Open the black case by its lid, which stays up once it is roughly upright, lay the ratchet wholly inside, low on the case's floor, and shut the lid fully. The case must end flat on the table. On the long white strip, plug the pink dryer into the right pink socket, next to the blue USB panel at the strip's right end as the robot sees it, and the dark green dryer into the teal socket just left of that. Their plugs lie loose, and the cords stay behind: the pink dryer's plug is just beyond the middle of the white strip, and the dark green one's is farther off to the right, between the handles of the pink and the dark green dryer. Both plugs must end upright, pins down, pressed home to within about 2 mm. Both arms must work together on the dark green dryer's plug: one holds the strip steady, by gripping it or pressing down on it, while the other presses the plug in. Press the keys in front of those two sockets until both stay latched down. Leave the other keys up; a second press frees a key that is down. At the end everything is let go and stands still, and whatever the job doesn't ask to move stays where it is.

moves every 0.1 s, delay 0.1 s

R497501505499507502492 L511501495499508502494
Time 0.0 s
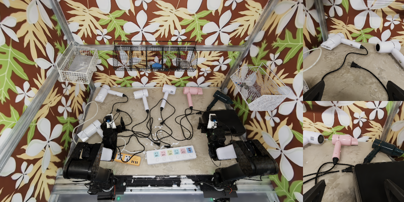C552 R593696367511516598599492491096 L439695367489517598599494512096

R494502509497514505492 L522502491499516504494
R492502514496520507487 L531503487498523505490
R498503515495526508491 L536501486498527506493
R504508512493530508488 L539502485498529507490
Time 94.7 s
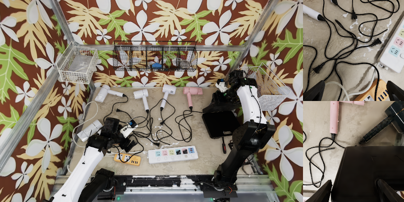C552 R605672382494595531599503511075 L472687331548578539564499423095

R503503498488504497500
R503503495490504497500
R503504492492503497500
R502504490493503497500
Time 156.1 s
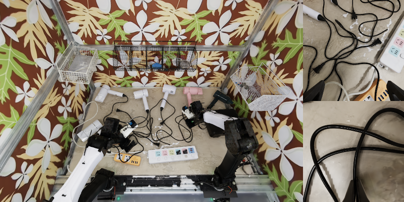C552 R566723371484595528588500548006 L472687331548578539564499423096

R508499507500507500500
R508500506500507500500
R509500507501508500500
R510500509501508499500
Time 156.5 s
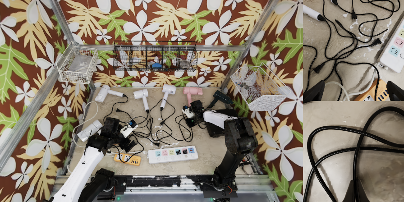C552 R567723371485595527589501546006 L472687331548578539564499423096

R510500508501508499500
R509500508501507499500
R508500506501506499500
R507500506501505499500
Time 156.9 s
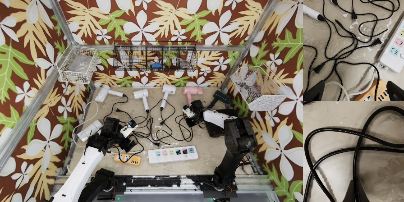C552 R567723372485595527590502544006 L472687331548578539564499423096

R508500506502505499500
R508500506502505499500
R507500506502504499500
R506500505502504499500
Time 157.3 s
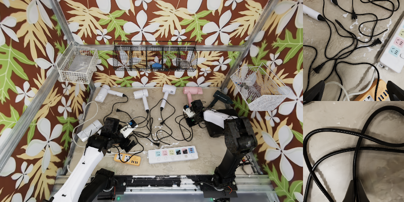C552 R568723372485595527591502542006 L472687331548578539564499423096

R504500504502503499500
R503500503
R501500502
hold
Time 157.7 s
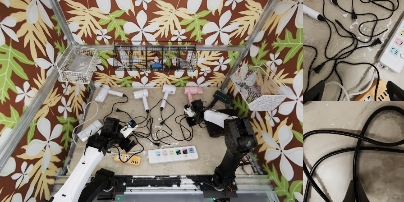C552 R569723373487595528592501539006 L472687331548578539564499423096

hold
R500500501501499500514
R500500501501499500513
R499500500500499500508
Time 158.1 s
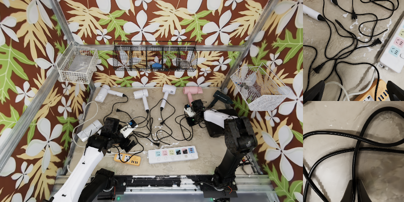C552 R570723374488595529592500538014 L472687331548578539564499423096

R497500498
R496500497
R496500497
R496500497
R497500497
R498490497
R498480497
R498468496500499501512
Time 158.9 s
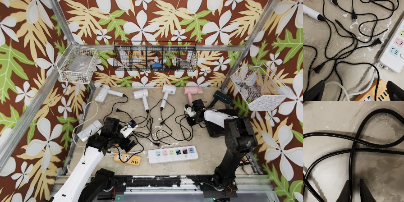C552 R570723374489595529593499538018 L472687331548578539564499423096

R498458495502499501512
R497447492504499502530
R496440488505500502524
R496439484505499502536
